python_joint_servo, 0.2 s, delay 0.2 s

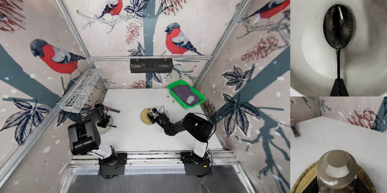R joints 46 113 36 61 8 2, 342 13 75, 76 58 -27, 61 -79 0, 57. L joints 21 94 55 -47 -5 -54, 253 419 37, 2 10 -99, 97 -26 -1, 4. Camera -52 63 795, 64 0 -77, -1 -100 -1
right.servo_j([0.801, 1.966, 0.626, 1.065, 0.143, 0.033])
right.gripper.move(0.057)
left.servo_j([0.368, 1.634, 0.952, -0.828, -0.085, -0.934])
left.gripper.move(0.004)

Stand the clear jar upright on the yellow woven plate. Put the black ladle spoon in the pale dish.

right.servo_j([0.805, 1.966, 0.629, 1.065, 0.143, 0.036])
right.gripper.move(0.095)
left.gripper.move(0.030)
